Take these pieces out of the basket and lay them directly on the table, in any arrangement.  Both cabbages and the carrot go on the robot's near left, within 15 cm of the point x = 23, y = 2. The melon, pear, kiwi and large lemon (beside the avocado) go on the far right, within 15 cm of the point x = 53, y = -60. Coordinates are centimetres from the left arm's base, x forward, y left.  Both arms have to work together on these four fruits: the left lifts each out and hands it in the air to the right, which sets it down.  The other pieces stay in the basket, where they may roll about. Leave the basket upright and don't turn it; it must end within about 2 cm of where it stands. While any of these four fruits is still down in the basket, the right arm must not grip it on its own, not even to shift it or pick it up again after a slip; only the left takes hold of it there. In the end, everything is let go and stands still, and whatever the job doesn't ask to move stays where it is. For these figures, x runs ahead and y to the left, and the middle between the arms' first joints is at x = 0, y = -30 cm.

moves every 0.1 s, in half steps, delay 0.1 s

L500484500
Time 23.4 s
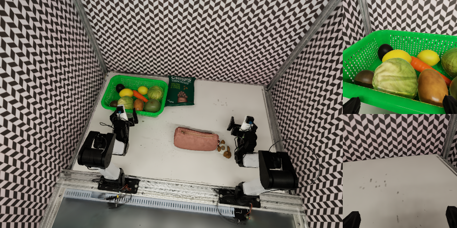C560 R603717370518517597598502481094 L441719384490517598599498511094

L500470500
L498464504492504501500
L499460510484510502500
L498470516472516503500
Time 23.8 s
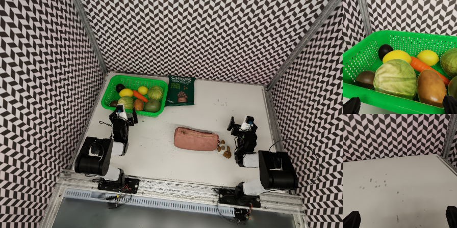C560 R603717370518517597598502481094 L441715383490519598599498510094

L496488517460520504500
L498508516452526505500
L501520512446528505500
L503522510446530505500
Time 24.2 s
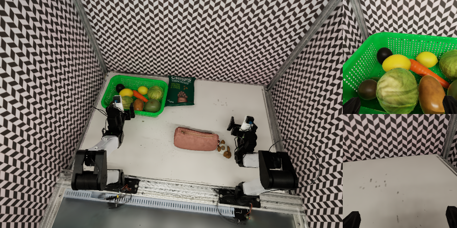C560 R603717370518517597598502481094 L439710388497533594600501503094

L505516510446532505500
L505520510446532503500
L503524508446532503500
L502526504446532503500
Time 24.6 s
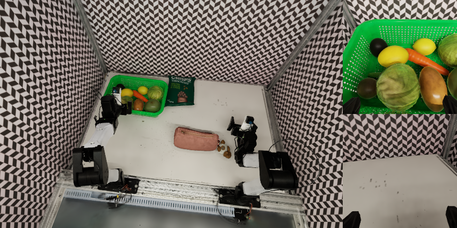C560 R603717370518517597598502481094 L437709392507554584600502491094

L502522502448530503500
L502518502448530503500
L500518502450530503500
L498518500448530503500
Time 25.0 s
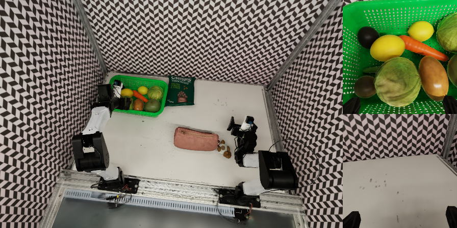C560 R603717370518517597598502481094 L436711396515573567597501477094

L496520496448530501500
L495522494448530501500
L495522492448528501500
L497528488448528501500
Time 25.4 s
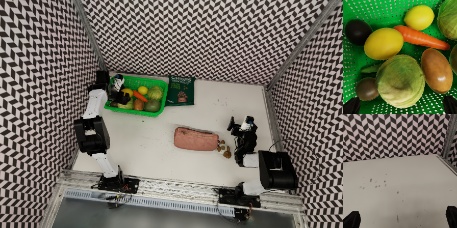C560 R603717370518517597598502481094 L435713401520587546594497465094

L498528484452526499500
L500524476460518498500
L499522470470514499500
L499520472476510498500
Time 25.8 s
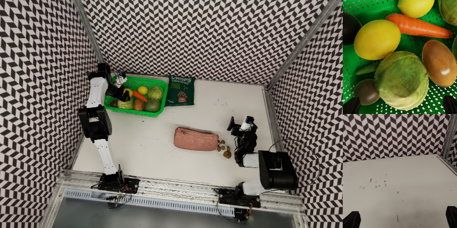C560 R603717370518517597598502481094 L434716403523594526589490456094

L496518480482508500500
L495520490484506500500
L493520493486506499500
L493516495488504501500
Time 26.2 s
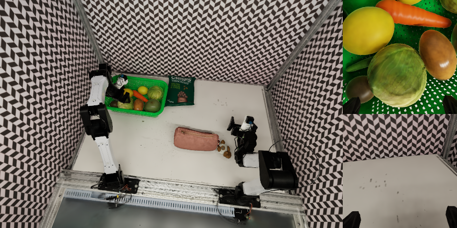C560 R603717370518517597598502481094 L434719401524596517588486454094

L493510495490504501500
L495504494494502501500
L495502494
L495502494
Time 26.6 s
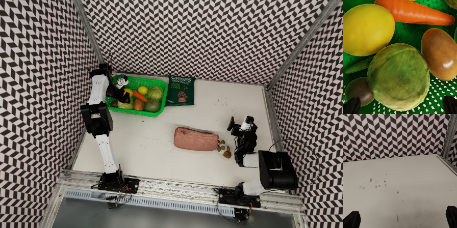C560 R603717370518517597598502481094 L434720402524596514587486453094

L497502494
L495502494
L496502496
L496502498
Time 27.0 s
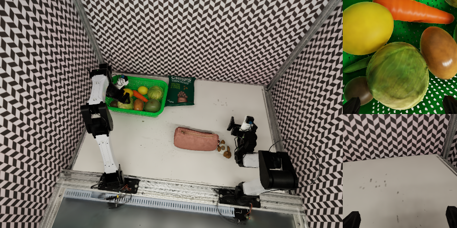C560 R603717370518517597598502481094 L434721401524596513587485452094

hold
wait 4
L502514504
L505530508
L507542509
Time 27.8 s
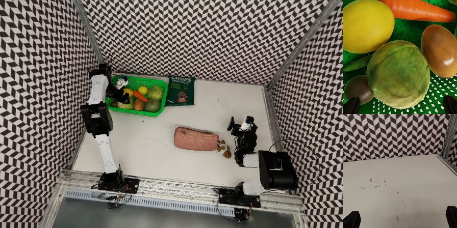C560 R603717370518517597598502481094 L433721401524596513587485453094

L511550507
L513546507
L513536507
L511530507
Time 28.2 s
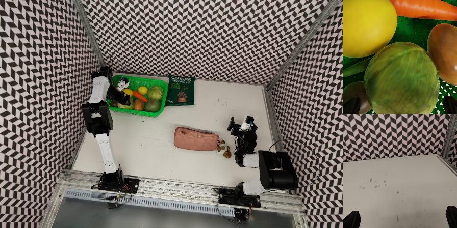C560 R603717370518517597598502481094 L433727402524596512587484453094

L513528505
L514528503
L514530501
L514530501
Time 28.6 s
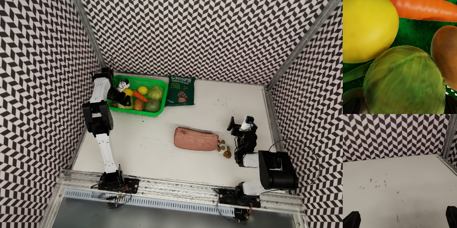C560 R603717370518517597598502481094 L434729403524596513587485452094

L512526501
L512520501
L510516499
L510514499
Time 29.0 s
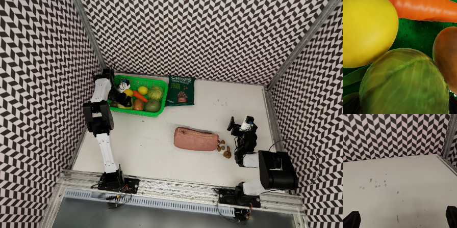C560 R603717370518517597598502481094 L434731403524596513587485452094

L510514497
L510514497
L508510497
L504506500
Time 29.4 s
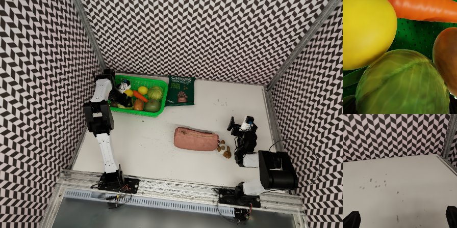C560 R603717370518517597598502481094 L435732403524596513587485453094

hold
hold
hold
hold
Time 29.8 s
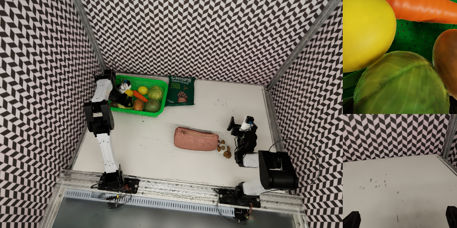C560 R603717370518517597598502481094 L435733403524596513587485453094

L500500498498500500460
L500500498498500500460
L500500498500500500460
L500500498500500500460
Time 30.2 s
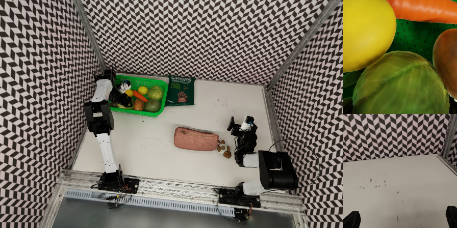C560 R603717370518517597598502481094 L435733403524596513587485453089

L500500498500500500460
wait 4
L500490500
L500480500
L502454504
L501430510
L501394512510500499490
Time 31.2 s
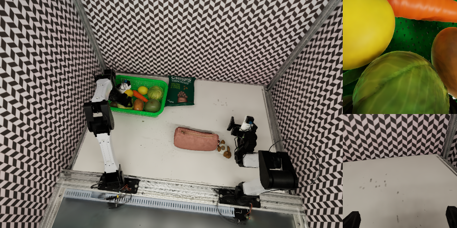C560 R603717370518517597598502481094 L435731403524596511587484453089

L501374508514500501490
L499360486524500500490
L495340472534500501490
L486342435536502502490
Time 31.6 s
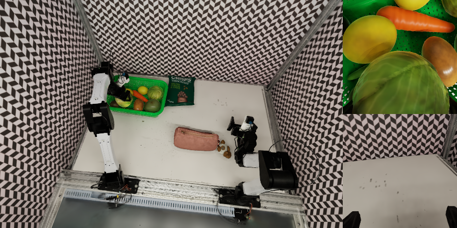C560 R603717370518517597598502481094 L435718404523596517587488452075

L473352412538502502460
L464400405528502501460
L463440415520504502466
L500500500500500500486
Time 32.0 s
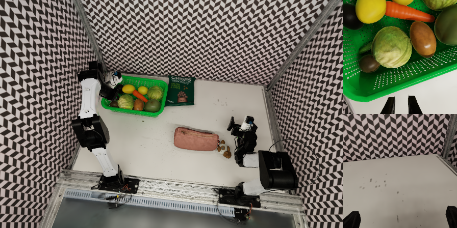C560 R603717370518517597598502481094 L431700389521594528588494453007

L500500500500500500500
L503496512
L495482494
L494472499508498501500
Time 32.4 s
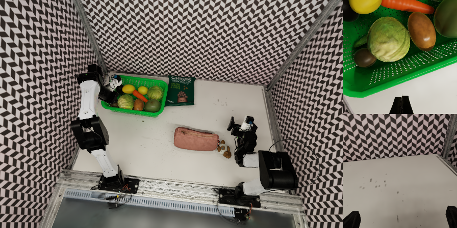C560 R603717370518517597598502481094 L431703387522595524588492453000

L492470501510498501500
L492470501510498501500
L496492520506500501540
L500514542502500500540
L502512542502502500540
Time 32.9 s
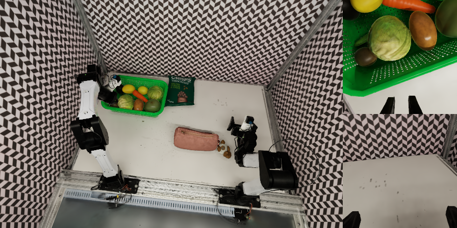C560 R603717370518517597598502481094 L430703388521594525588492454027

L503534554498502500540
L505544552494502501540
L508546558494502501527
L507540552496502500511
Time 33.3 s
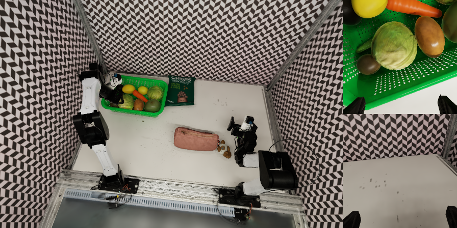C560 R603717370518517597598502481094 L430708394522595522588491453086

L504532544498502500500
L504524538498500500500
L503520534
L505520530
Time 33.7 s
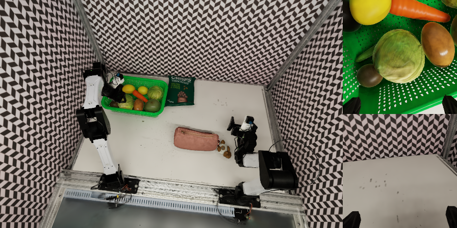C560 R603717370518517597598502481094 L430713399522595520588490453093

L506520523496502500500
L507520525
L506520523
L508522517
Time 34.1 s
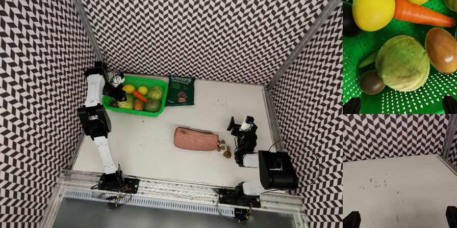C560 R603717370518517597598502481094 L430715402522596520588490453093

L505516514
L505512512
L505508512
L505508512
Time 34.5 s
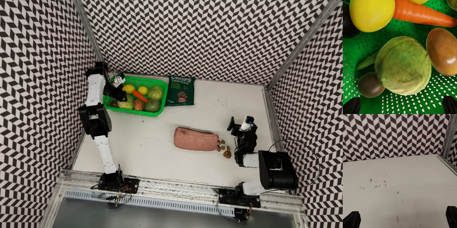C560 R603717370518517597598502481094 L430716402522596519588489453093

L505508512
L505508512
L505508508
L502506504
hold
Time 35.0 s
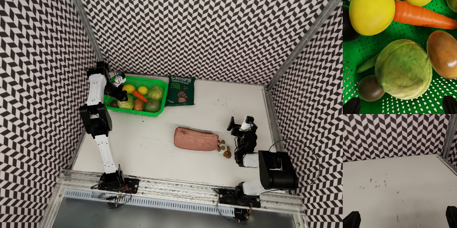C560 R603717370518517597598502481094 L431717404522596518587489453093

hold
hold
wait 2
L506514501496500498500
L512528503492500499500
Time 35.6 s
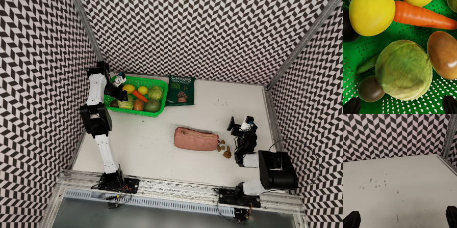C560 R603717370518517597598502481094 L431717404522596518588489453093

L516542502492500499500
L518548502492502499500
L514546503
L508548503
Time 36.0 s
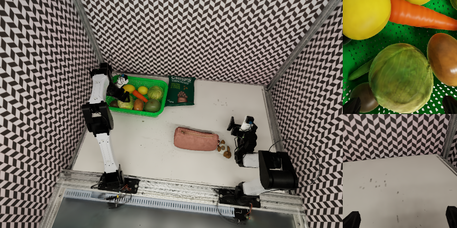C560 R603717370518517597598502481094 L433722405522596515587487453093

L506544501
L504538504
L507532505
L506530503
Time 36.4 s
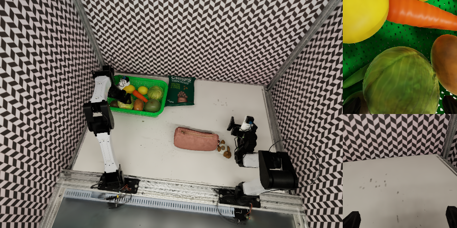C560 R603717370518517597598502481094 L434727406523596514587487453093

L506530499
L506530499
L504530500
L504528500
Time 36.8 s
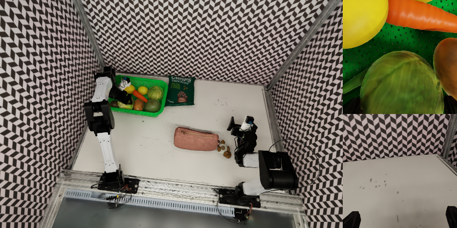C560 R603717370518517597598502481094 L435730406522596515587487453093

L504524496
L503518494
L501514494
L501512494
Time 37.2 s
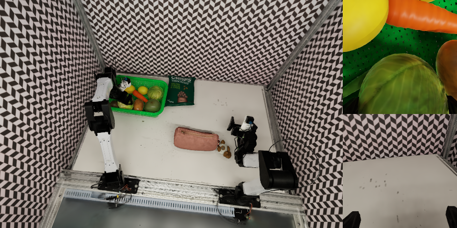C560 R603717370518517597598502481094 L435731407522596515587487453093

L501512494
L501510494
L502506498
hold
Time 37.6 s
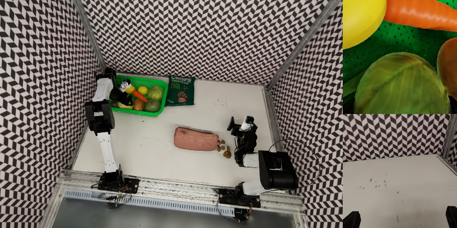C560 R603717370518517597598502481094 L435733406523596514587486453093

hold
hold
L500500498500500500460
L500500498500500500460
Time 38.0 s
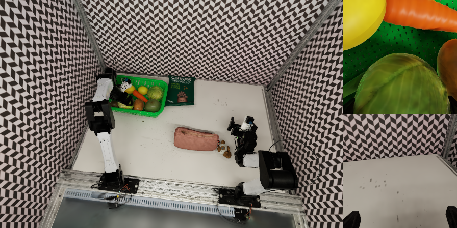C560 R603717370518517597598502481094 L435733406523596514587487453091

L500500498500500500460
L500500498500500500460
L500500498500500500460
hold
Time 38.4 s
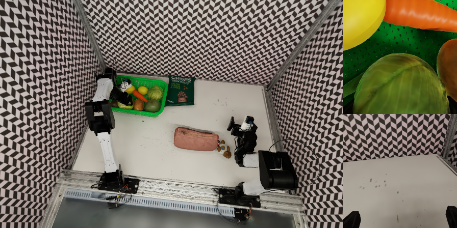C560 R603717370518517597598502481094 L435733406523596514587487453089

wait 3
L500490500
L500480502
L500454504
L501428508
L501390510510500501490
L502370504514500501490
L500358482522500500490
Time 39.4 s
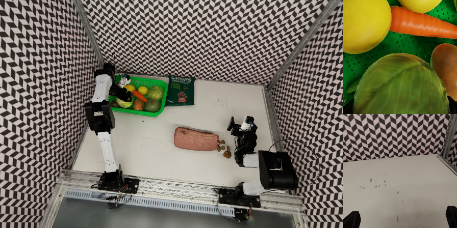C560 R603717370518517597598502481094 L435724409522596517587489452089

L495338468532500501490
L485338433534500501490
L487370445530500501490
L477390430528500499490
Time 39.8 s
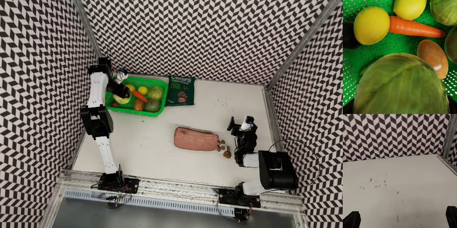C560 R603717370518517597598502481094 L435707403521594526588494452089

L473432432520502500490
L472460420512504499490
L472462422512506499490
L481460448514506501490
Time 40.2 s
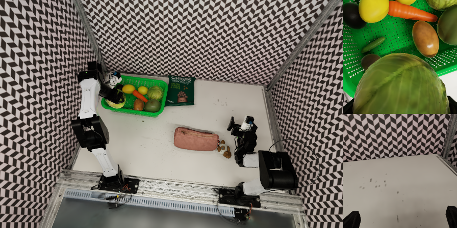C560 R603717370518517597598502481094 L430701389520594528589495454089

L485468449512506501490
L484480443510506499490
L479492428506506499490
L483484445508506499490
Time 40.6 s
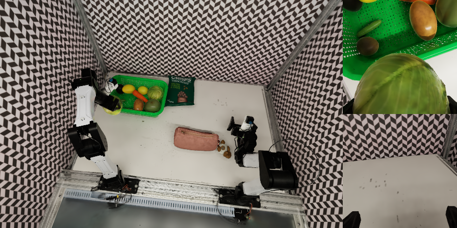C560 R603717370518517597598502481094 L426702379520594526589494454089

L485488451508506501490
L487498449506508499490
L483514433502506500490
L485504451506506499490
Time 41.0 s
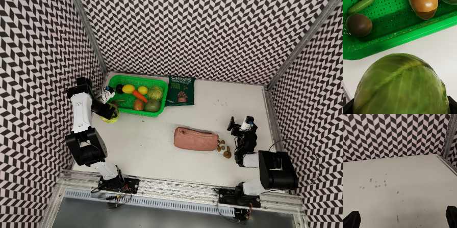C560 R603717370518517597598502481094 L423707368520595522588492454089

L488510461508506501490
L487520467508506501490
L486536459504506500490
L487522471506506501490
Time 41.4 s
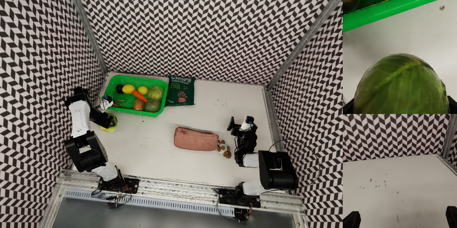C560 R603717370518517597598502481094 L421714359522596518588489454089

L488526483508506501490
L489528491510506503490
L489534489508504501490
L489530493506504501490
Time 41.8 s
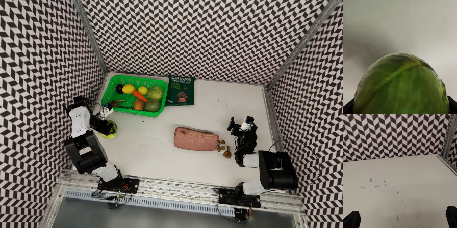C560 R603717370518517597598502481094 L420723354523596514588486454089

L488510503510504503490
L489506509510504503490
L491508509508502503490
L492512505
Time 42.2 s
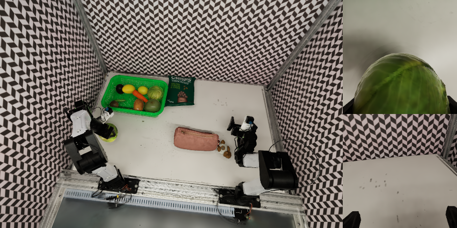C560 R603717370518517597598502481094 L419728353523596515587487453089

L494512505504502500490
L492510505
L492508505
L494510503502502500490
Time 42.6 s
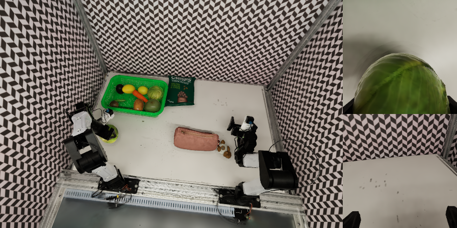C560 R603717370518517597598502481094 L419732352523596515587486453089

L494510503
L494504505
L494498505
L494494505
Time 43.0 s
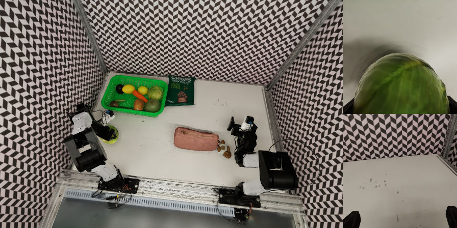C560 R603717370518517597598502481094 L419734352523596514587486453089

L494492503
L496492500
L496494502
L498494502
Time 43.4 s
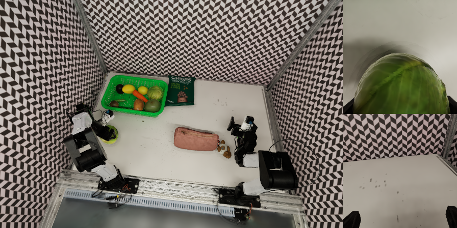C560 R603717370518517597598502481094 L418734353523596515587487453089

L500494502
L500494502
L500494502
L500494502
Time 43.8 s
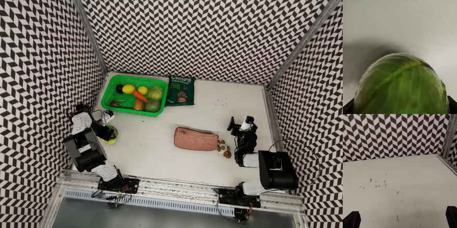C560 R603717370518517597598502481094 L418734352523596515587487452089

L500494504
L500494504
L500494504
L500496504
hold
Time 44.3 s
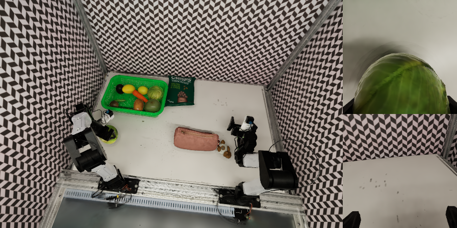C560 R603717370518517597598502481094 L418734353523596515587487452089

hold
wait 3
L502500500500500500514
L500500500500500500505
L500500500500500500505
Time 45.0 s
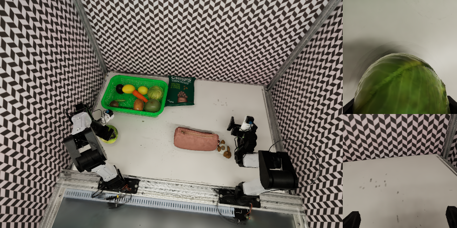C560 R603717370518517597598502481094 L418733353523596515587487452091

hold
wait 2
L500496498
L498490496
L495478494
